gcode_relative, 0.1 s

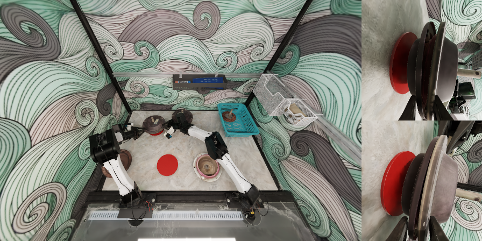R 498 195 72, 25 90 -36, 6 35 93, 26. L 459 361 71, 62 -73 -30, 19 -23 95, 24. Camera -55 60 795, 65 0 -76, 0 -100 0

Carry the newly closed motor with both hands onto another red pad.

T1 G91 G1 X0.7 Y-1.5 Z-2.7 A-0.1 B0.1 C0.0 S0.0
T2 G91 G1 X2.1 Y0.4 Z-1.8 A0.7 B0.0 C0.3 S0.0
